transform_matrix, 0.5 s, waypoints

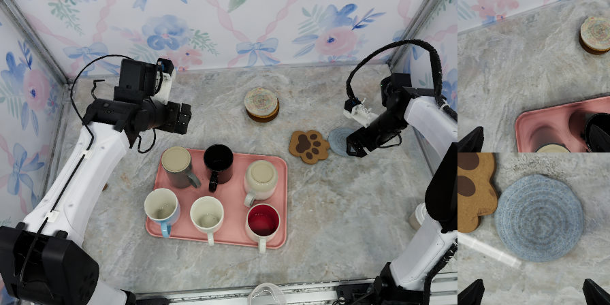R 396 -350 67, 13 7 -99, 48 -87 0, 92. L 437 176 222, 59 -21 -78, -34 -94 0, 93. Camera -1 58 834, 46 -3 -89, -7 -100 0
right matrix: 0.865 0.484 0.128 0.396 0.479 -0.875 0.073 -0.350 0.147 -0.002 -0.989 0.067; gripper: 0.092
left matrix: 0.735 -0.342 0.585 0.437 -0.268 -0.940 -0.212 0.176 0.623 -0.001 -0.783 0.222; gripper: 0.093

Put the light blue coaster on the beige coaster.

right matrix: 0.857 0.506 0.098 0.399 0.502 -0.862 0.062 -0.357 0.116 -0.004 -0.993 0.031; gripper: 0.093
left matrix: 0.736 -0.341 0.585 0.437 -0.267 -0.940 -0.211 0.176 0.622 -0.001 -0.783 0.222
